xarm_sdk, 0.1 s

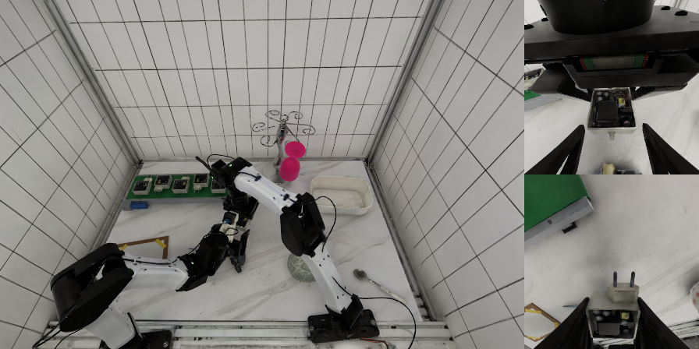R 353 -28 119, 7 -4 -100, -47 -88 1, 59. L 302 -3 107, 82 -42 -39, -47 -88 -2, 76. Camera -135 -68 860, 67 -4 -74, -9 -100 -2
right.set_servo_cartesian([352.6, -27.8, 118.7, 179.7, -4.7, -28.2])
right.set_gripper_position(535)
left.set_servo_cartesian([301.8, -3.2, 107.5, -176.7, -67.2, -30.8])
left.set_gripper_position(694)

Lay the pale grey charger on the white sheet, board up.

right.set_gripper_position(406)
left.set_servo_cartesian([312.3, -10.4, 112.6, -178.3, -69.1, -29.8])
left.set_gripper_position(705)
